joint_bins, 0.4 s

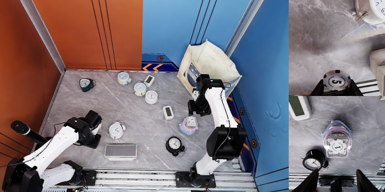R joints 0 96 91 -86 0 -1, 294 -308 182, -2 0 -100, 1 -100 0, 58. L joints -26 64 44 -65 0 -11, 155 229 86, 5 -3 -100, -25 -97 1, 38. Camera -139 -19 964, 57 -2 -82, 1 -100 3

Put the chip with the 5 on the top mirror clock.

128 128 128 128 128 128 160 56 160 180 109 129 40 74
